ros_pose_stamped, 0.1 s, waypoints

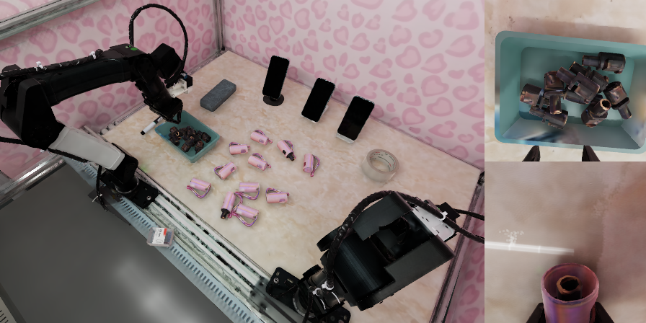R 186 -417 20, 1 0 -100, 0 -100 0, 31. L 225 282 125, 24 -3 -97, -9 -100 1, 29. Camera -169 -224 733, 49 31 -81, 53 -84 0
right_pose: {position: {x: 0.1865, y: -0.4172, z: 0.0195}, orientation: {x: -1.000, y: 0.000, z: -0.004, w: 0.000}}
right_gripper: {position: 0.0306}
left_pose: {position: {x: 0.2247, y: 0.2818, z: 0.1251}, orientation: {x: 0.992, y: -0.043, z: 0.120, w: 0.008}}
left_gripper: {position: 0.0292}

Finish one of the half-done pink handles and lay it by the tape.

right_pose: {position: {x: 0.1865, y: -0.4172, z: 0.0595}, orientation: {x: -1.000, y: 0.000, z: -0.004, w: 0.002}}
right_gripper: {position: 0.0416}
left_pose: {position: {x: 0.2251, y: 0.2811, z: 0.1246}, orientation: {x: 0.991, y: -0.045, z: 0.122, w: 0.009}}
left_gripper: {position: 0.0288}
